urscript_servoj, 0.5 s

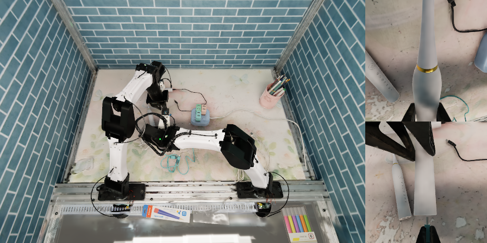R joints 70 124 94 -32 43 62, 281 126 99, 75 8 -65, -1 -99 -14, 4. L joints -18 124 111 -76 14 -16, 383 130 111, -7 -24 -97, -4 -97 24, 23. Camera -157 50 930, 49 -2 -87, -2 -100 1
servoj([1.2194, 2.1677, 1.6409, -0.5553, 0.7454, 1.0892]) # right
rq_move(243) # right
servoj([-0.3203, 2.1597, 1.9299, -1.3296, 0.2496, -0.2818]) # left
rq_move(190) # left

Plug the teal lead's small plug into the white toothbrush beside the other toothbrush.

servoj([1.1962, 2.1770, 1.6547, -0.5307, 0.7365, 1.0604]) # right
rq_move(255) # right
servoj([-0.3202, 2.1587, 1.9248, -1.3280, 0.2504, -0.2842]) # left
rq_move(255) # left
